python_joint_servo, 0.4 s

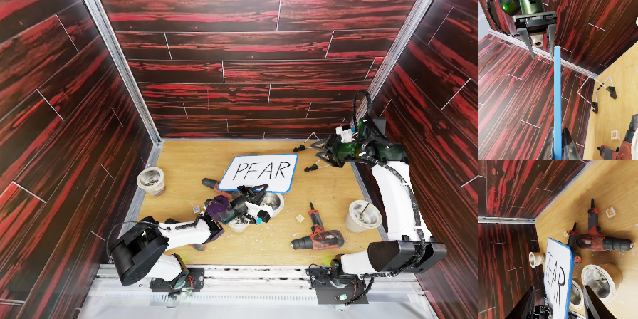R joints -4 82 96 -60 -39 42, 351 -216 350, 56 60 -57, -20 -57 -80, 47. L joints -51 80 29 60 6 68, 246 -29 266, 53 -83 15, -24 -32 -92, 5. Camera -134 62 897, 63 0 -78, 0 -100 -1
right.servo_j([-0.074, 1.429, 1.679, -1.048, -0.684, 0.740])
right.gripper.move(0.047)
left.servo_j([-0.889, 1.389, 0.509, 1.051, 0.105, 1.181])
left.gripper.move(0.005)

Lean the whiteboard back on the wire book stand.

right.servo_j([-0.031, 1.488, 1.881, -1.231, -0.848, 0.869])
right.gripper.move(0.046)
left.servo_j([-0.773, 1.242, 0.516, 1.073, 0.349, 1.049])
left.gripper.move(0.000)
